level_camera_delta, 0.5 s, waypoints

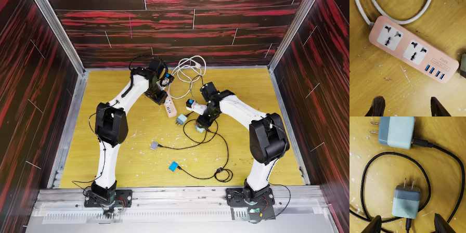R 127 878 482, -23 97 12, 52 1 85, 62. L -87 849 593, 16 97 20, 76 1 -65, 54. Camera 951, -1 86 50, 100 1 0

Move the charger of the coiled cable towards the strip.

R501528500501517499501 L500500500500500500499
